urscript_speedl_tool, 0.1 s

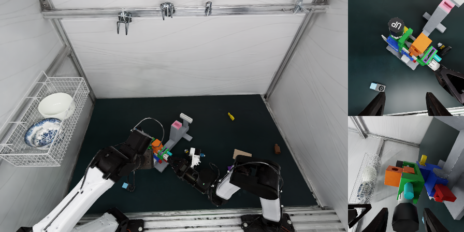R -16 751 368, -78 -2 62, 12 98 17, 49. L -123 651 334, 9 84 53, 99 -10 -1, 59. Camera 875, 0 77 64, 100 1 0

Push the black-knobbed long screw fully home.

speedl(in_tool([-0.003, -0.001, -0.016, -0.02, 0.04, -0.43]), a=5) # right
rq_move(113) # right
speedl(in_tool([0.000, 0.000, 0.000, 0.00, 0.00, 0.00]), a=5) # left
rq_move(87) # left
